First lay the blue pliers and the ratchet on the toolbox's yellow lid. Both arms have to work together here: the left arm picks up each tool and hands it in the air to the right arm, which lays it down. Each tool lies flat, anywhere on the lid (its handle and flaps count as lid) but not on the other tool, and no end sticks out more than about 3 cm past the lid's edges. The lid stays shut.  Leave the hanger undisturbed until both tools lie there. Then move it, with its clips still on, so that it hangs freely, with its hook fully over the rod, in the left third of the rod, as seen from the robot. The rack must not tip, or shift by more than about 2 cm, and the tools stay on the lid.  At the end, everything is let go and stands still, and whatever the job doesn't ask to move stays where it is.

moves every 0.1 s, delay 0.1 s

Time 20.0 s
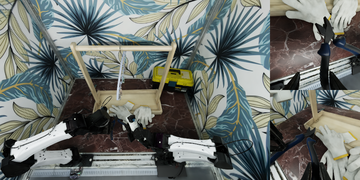C551 R490668317436544563574512566013 L466674313535589529594468486051

R536547498497502475490 L420529499499493537500
R535549498497502474490 L418531498499491539500
R535549498497503474490 L418531499499490539500
R535549498497503474490 L418531499499490539500
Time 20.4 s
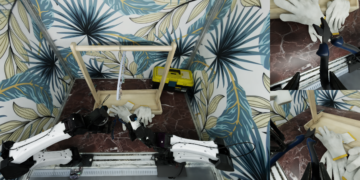C551 R490667317436543563574513566013 L466673313537588528593467483051

R535549498497503474490 L418531499499490539500
R535549498497503474490 L418531498499489539500
R535549498498503474490 L418531498499489539500
R535549498498503474490 L418531499499489539500
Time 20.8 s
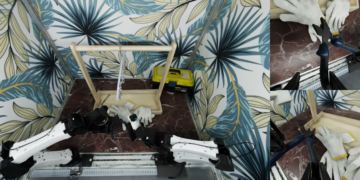C551 R490667317436543563574513566013 L466673313537588528593466483051

R535549498498503474490 L417531499499489539500
R535549498498503474490 L418531498499489539500
R535549498498503474490 L418531498499489539500
R500500500500500500490 L500500500500500500500
hold
R500502500 L498501501
R501503500 L496502501
R501503500 L496502501
R501503500 L496502501
R501503500 L496502502
R501503500 L496502502
R501503500 L496501502
R501503500 L497497500
R501503500 L498493499
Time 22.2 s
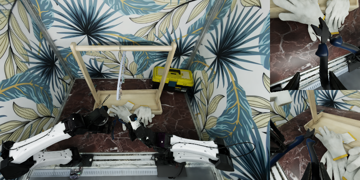C551 R490667317435543563574514566013 L466673313537588528593466483051

R501503500 L495484496
R501505500 L492478494
R501504500 L494480493500500501500
R500502500 L498483493501501501500
